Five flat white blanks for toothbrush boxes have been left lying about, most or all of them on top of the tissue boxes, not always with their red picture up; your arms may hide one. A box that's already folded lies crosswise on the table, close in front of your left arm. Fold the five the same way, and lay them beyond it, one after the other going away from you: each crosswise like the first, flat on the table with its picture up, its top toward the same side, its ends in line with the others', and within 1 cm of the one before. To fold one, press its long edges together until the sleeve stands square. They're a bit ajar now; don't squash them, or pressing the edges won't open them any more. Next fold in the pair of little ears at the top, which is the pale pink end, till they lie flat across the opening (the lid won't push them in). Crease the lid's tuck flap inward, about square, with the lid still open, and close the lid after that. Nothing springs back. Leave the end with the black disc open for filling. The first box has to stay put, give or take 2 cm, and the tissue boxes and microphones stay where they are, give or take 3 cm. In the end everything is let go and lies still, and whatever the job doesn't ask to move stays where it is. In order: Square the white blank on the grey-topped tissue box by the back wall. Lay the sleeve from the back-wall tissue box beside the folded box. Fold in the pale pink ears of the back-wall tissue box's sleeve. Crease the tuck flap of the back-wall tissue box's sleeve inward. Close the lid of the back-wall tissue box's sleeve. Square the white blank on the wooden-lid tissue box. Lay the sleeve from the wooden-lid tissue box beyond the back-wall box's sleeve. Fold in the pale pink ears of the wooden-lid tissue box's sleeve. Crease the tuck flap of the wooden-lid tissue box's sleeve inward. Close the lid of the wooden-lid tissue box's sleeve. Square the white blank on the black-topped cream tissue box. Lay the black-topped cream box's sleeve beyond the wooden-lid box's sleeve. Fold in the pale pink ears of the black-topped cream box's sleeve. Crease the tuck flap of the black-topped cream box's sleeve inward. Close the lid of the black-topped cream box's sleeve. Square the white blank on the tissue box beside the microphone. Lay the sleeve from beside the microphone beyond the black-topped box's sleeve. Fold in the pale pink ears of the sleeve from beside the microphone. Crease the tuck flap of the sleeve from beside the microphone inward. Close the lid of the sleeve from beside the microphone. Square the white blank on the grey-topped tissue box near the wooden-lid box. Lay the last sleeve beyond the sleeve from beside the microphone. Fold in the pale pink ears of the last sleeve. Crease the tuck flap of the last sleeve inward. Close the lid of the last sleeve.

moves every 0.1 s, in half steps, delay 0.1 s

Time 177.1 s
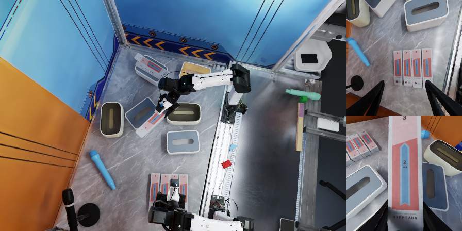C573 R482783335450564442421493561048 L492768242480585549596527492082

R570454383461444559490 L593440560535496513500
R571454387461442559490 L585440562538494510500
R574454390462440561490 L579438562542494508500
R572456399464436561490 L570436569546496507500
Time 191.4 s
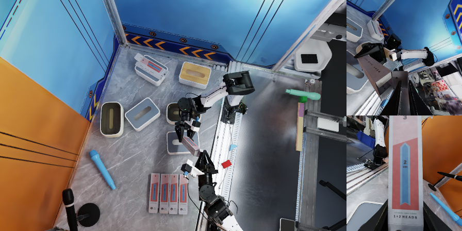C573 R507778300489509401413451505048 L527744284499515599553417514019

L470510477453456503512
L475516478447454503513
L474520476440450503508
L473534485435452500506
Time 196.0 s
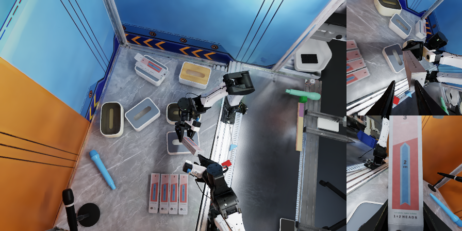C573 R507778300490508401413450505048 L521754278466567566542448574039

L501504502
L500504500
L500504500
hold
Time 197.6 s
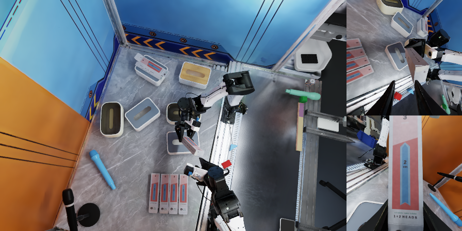C573 R506778301486509401414450508048 L523748271465567566542448575056

R428506525512564497490 L456440478504462505526
R409504537512576497490 L425454499502444508515
R387502548510582497490 L396472531498434509508
R375502558508586498490 L381482548499432511500
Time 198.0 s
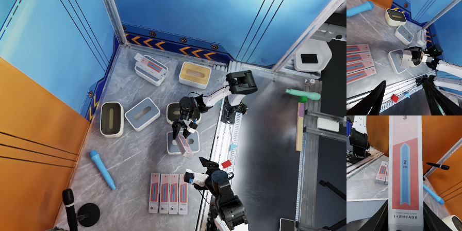C573 R496779305459514410419449529048 L516743272453566558530450581076

R368496562504588499490 L372480555505430515500
R361490564501588504490 L368470556510432520500
R362482564498588507490 L370462555514432525500
R367478565495588510490 L370458555516432526500
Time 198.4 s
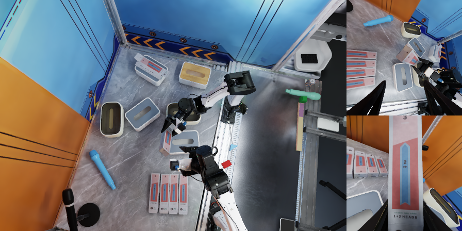C573 R479781313427519434435449557048 L496748284435568535505457590076

R389474554491580513490 L370470555515434529500
R405472547490572515490 L374478552512436528500
R434470532490556515490 L383484543510442528500
R452468522490546515490 L396486535510448526500
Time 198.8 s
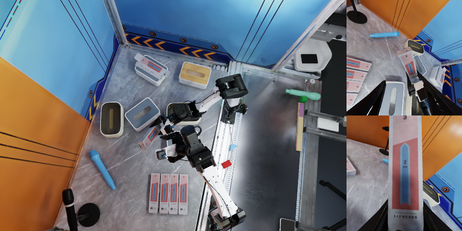C573 R466783318410518461458448575048 L476750295422560516484456588076

R471466507492530515490 L416488519507458525500
R481468493493518512490 L430488510506464521500
R488470493495510512490 L451488502505474517500
R489472497495506510490 L462488499506482513500
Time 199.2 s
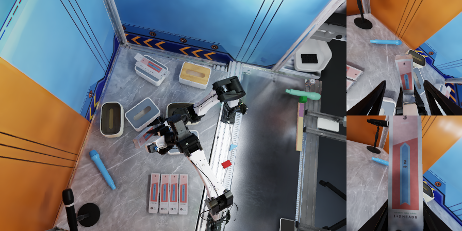C573 R464782317406515470466448579048 L464753300416555503473454585076

R490474501495506510490 L477486494505486509500
R490476501495504510490 L486480494505490509500
R490476501495504510490 L491480497504492507500
R492478500497504509490 L494482495502492508500
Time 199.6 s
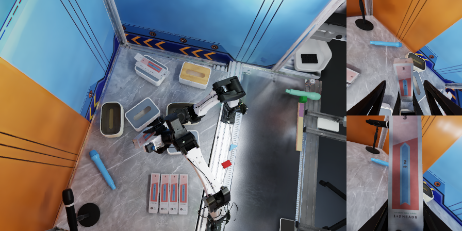C573 R464781317406514470467449579048 L462754300416554502472453584076

R492478500496504507490 L494482495502492508500
R496482499497502505490 L494482495502492508500
R498490499 L497486497502494506500
L499492496
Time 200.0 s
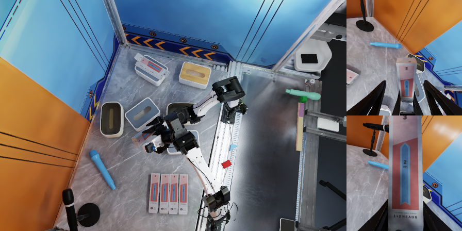C573 R462779318405510472471449581048 L462752300414551500471451582076

hold
hold
hold
hold
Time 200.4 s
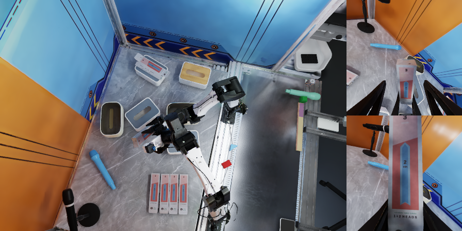C573 R462779318405510472471449581048 L461751299414550499470451582076

hold
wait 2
L485506505500502500500
L469510507501504502500
L455518509
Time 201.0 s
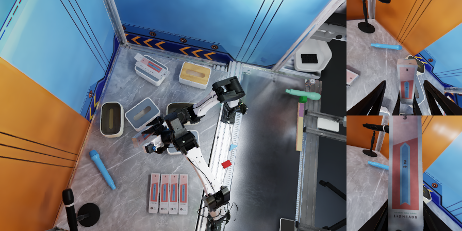C573 R462779318405510472471449581048 L461752299414550499471451582076

L445522506503502503500
L453526503
L466530504502502499500
L481524508501502498493
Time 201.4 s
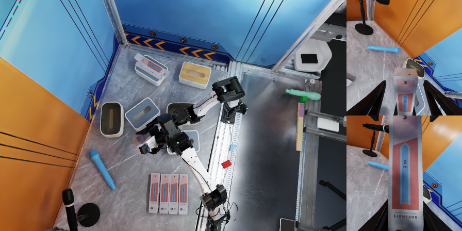C573 R462779318405510472471449581048 L453753298412548497470450581076

L490518509501504498493
L494514508
L495508506
L495508506
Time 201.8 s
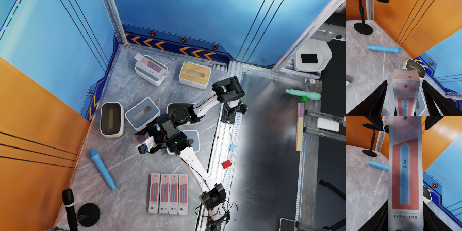C573 R462779318405511472470449581048 L453755299413548497470450581070

L495508504
L497508503499504498491
L498508501499502498491
L500506500499502498495
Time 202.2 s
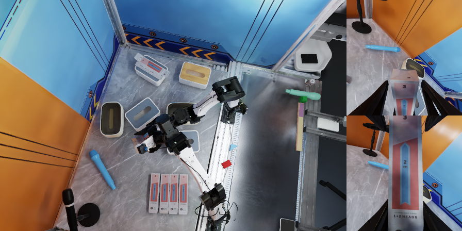C573 R462779318405511472470449581048 L452756299413549499471450581062

hold
hold
hold
L499496498501498502478
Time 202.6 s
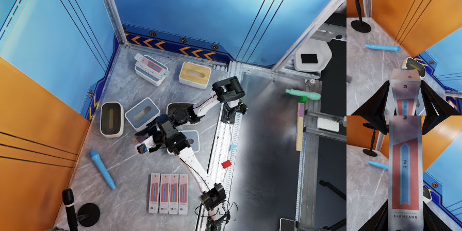C573 R462779318405511472470449581048 L452756300413550500471450582062

L499496498501498502478
L499496498501498502489
L499496498501498502493
L499496498501498502493
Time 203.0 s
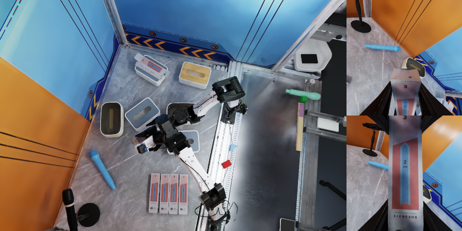C573 R462779318405511472470449581048 L452756300413550500471450582048

L499496498501498502493
R500500500501500502515
R502498501501500502515
R516498506501500502530
R530496510501502502519
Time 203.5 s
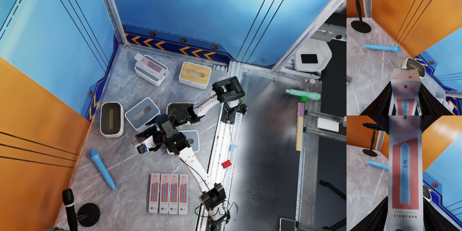C573 R463779318405511472470449581070 L452756300413549499471450582048

R560494518501500502510
R582486522
R582488532498500501500
R572494539497500497500
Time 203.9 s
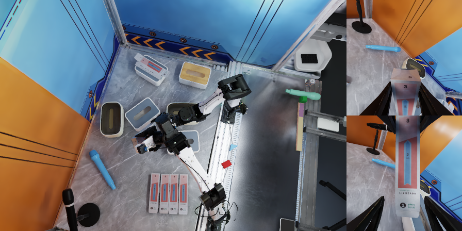C573 R474779321405512471469449580079 L452756299413549499471450581048

R560502570494510481514
R560518597491518463514
R546518628488528453508 L504506501483512492490
R537526637486530446500 L508510500464524486490
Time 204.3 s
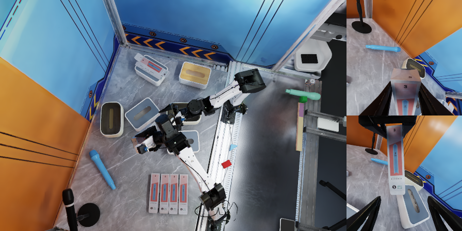C573 R482771334403515479474454585093 L452756299413549499471450582048

R519542642484530440500 L508514493445538477490
R503542643482532441500 L509516489433548470490
R491536645480534446500 L508528479425556464490
R484536642476534449500 L510540470419562459490
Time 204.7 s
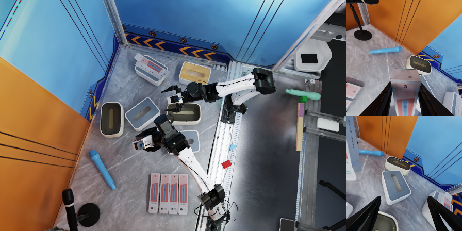C573 R482771361406535498486466593093 L452755298417556500482474595047

R475544641474538449500 L512550463420566457490
R471548640473540450500 L513552461424568456490
R466548637471542452500 L515556458429572456490
R462548639470544455500 L515556458435576457490
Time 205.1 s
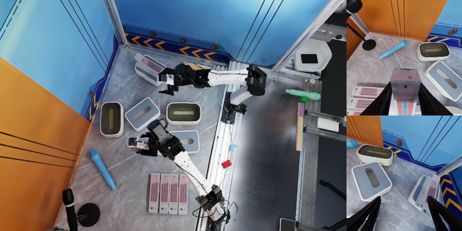C573 R475773386417554514503478598093 L452760290428570498508510599047

R458552633469548457500 L514562456441580457490
R458558631466550456500 L517566453445582456490
R457566623466554456500 L521570452450584457490
R456572619466556456500 L522560454458586458490
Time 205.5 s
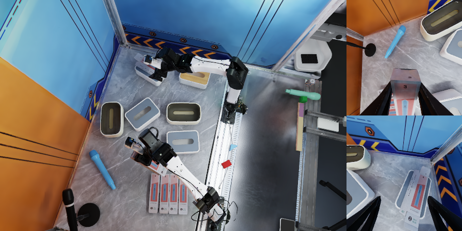C573 R463776408432569524524490597093 L451771281444583498543532584047

R465578600467554458500 L524560453467590460490
R473580583467550460500 L522558454474592460490
R492580557470542463500 L521562458480592462490
R501576537476534468500 L519564465487594464490
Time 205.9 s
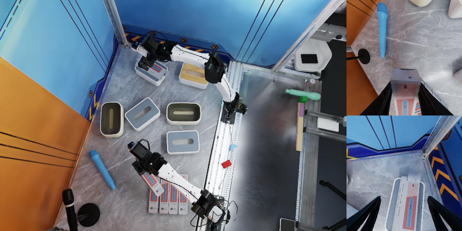C573 R451782424447580529545498589093 L452784270462593499577532555047

R513570517481524472500 L520574469494594466490
R515560508487516477500 L517580472500592466490
R520550504490510480500 L513578480506580471490
R518540505494506485500 L509578489509572474490
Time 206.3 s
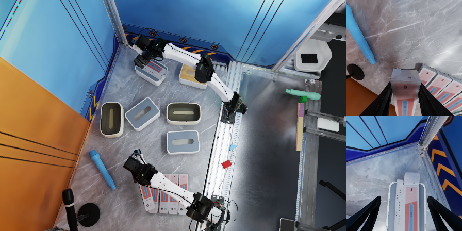C573 R450787426455585528553500585093 L453795261478598504596520520047

R518534505494504487500 L510576499510558476490
R516532504497504488500 L514572504510546476490
R514532504497502488500 L514554506511530480490
R512530505497502490500 L514540506509518483490
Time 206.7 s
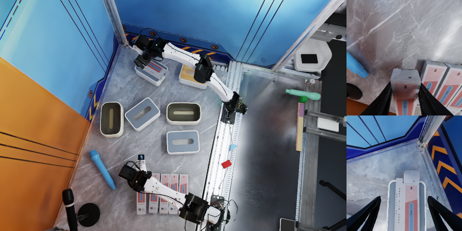C573 R451787426457586527553500585093 L452805258488599508599512500047

R510528505498502492500 L515526508508512485490
R507520504498502494500 L515520510509508487490
R506512505 L518514511509506487490
R505508503 L516510512509506489490
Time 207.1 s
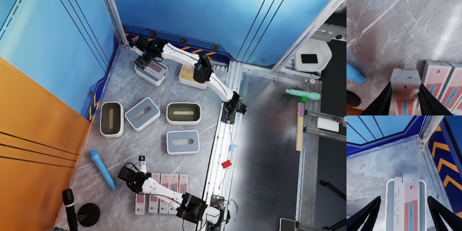C573 R452790426460588527554499584093 L452807257490599509599511497047

R502504501 L517512509507504489490
L517512509507504489490
L515512508505504490490
L514510504503502491490
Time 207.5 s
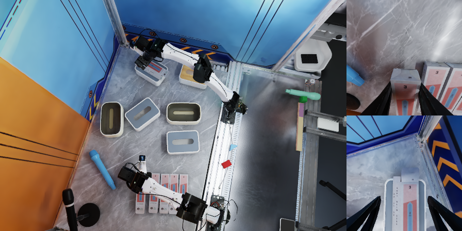C573 R453791426460588527554499584093 L453808259492599511600509496047

L511506501502502493490
L506502500
L504498499
hold
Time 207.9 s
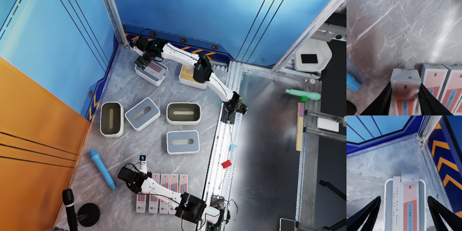C573 R453791426460588527554499584093 L454809259494599513600506495047

hold
hold
hold
hold
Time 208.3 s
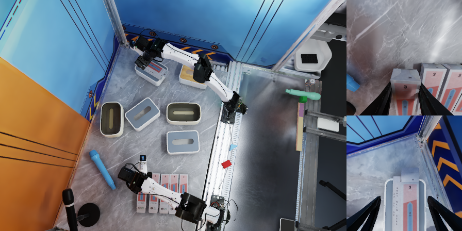C573 R453791426460588527554499584093 L454809259495599513600506495047

hold
R516498489501500502500 L498506499499498502490
R531494478502502506500 L498514499
R568482455502502508500 L504518499
R582440445509504516500 L506518498497498505490
R576412448514502525500 L504510501498498507490
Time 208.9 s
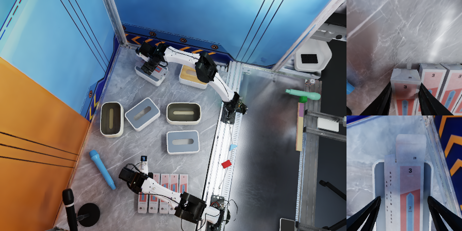C573 R468802419471593522555498583093 L456812258498599511600503495047

R559410451514502527500 L501500504498500507490
R535432463511500524500 L501492504500498508490
R523458470506498515500 L501492504500498506490
R506472484505498511500 L501490504502498506490
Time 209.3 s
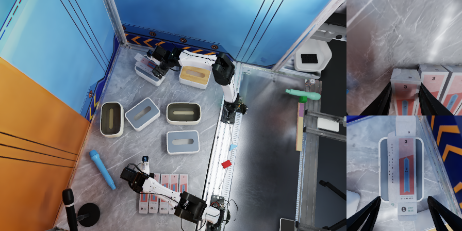C573 R478793411465590525556498583093 L457813258497599510600504494048

R496472493505498511500 L498490507502498506490
R491468497505498511500 L499490504
R489464499506498513500 L499490504
R491462497505498511500 L499490504
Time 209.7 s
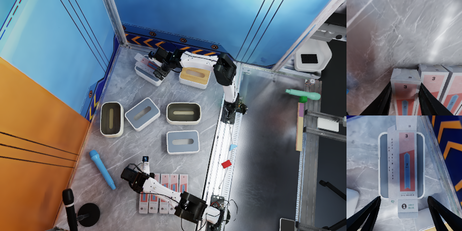C573 R479794411465590525556498583093 L457813258496599510600505494048

R491464497505498511500 L499490504
R493466498505500509500 L497490503
R493478498504500507500 L496490501
R498492501 L498492501
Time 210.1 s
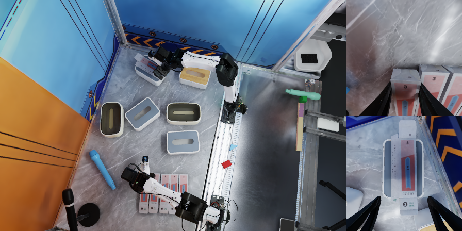C573 R478790410461588527555499583093 L457813258495599511600505496048

L498492501
R502506499 L498494501
R502504499 L498496501
hold
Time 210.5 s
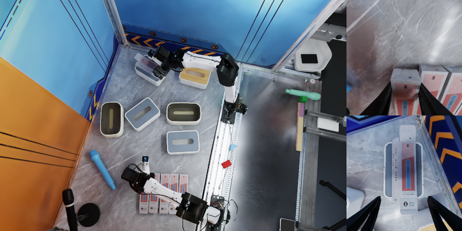C573 R478790410461588527556499583093 L457812258494599511600506496048

hold
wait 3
R495510504504498499500 L499500502500500500514
R488516508506498498500
R488530508506498498500 L499500502500502500506
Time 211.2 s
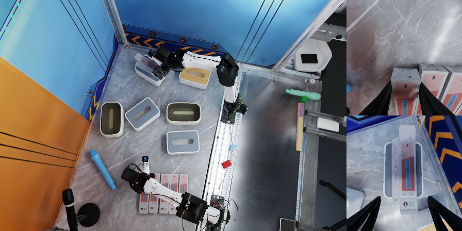C573 R478790411461587528556498583093 L457812258494599511600506496059

R487544506
R493558504
R495562504
R495554504499498496500
